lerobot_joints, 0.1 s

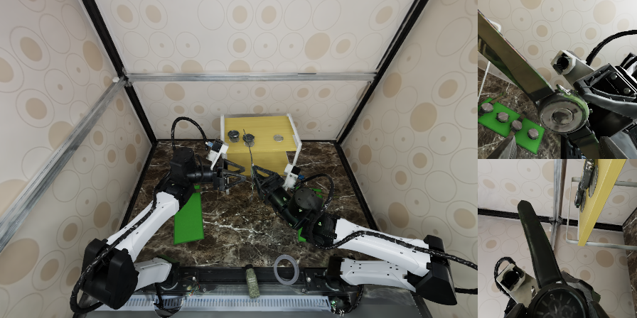R joints 64 63 47 21 27 80, 245 -6 368, 81 59 5, 12 -7 -99, 47. L joints -21 70 53 17 68 -27, 249 41 358, 2 -100 0, -88 -2 47, 63. Camera -119 53 876, 64 0 -77, 0 -100 1
{"right_j1.pos": 63.7, "right_j2.pos": 62.9, "right_j3.pos": 46.5, "right_j4.pos": 21.2, "right_j5.pos": 26.9, "right_j6.pos": 80.1, "right_grip.pos": 50, "left_j1.pos": -21.3, "left_j2.pos": 70.4, "left_j3.pos": 52.6, "left_j4.pos": 17.0, "left_j5.pos": 67.7, "left_j6.pos": -26.7, "left_grip.pos": 67}

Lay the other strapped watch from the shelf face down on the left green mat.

{"right_j1.pos": 63.6, "right_j2.pos": 62.8, "right_j3.pos": 46.4, "right_j4.pos": 20.7, "right_j5.pos": 26.8, "right_j6.pos": 80.1, "right_grip.pos": 44, "left_j1.pos": -21.3, "left_j2.pos": 70.4, "left_j3.pos": 52.6, "left_j4.pos": 17.0, "left_j5.pos": 67.7, "left_j6.pos": -26.7, "left_grip.pos": 68}
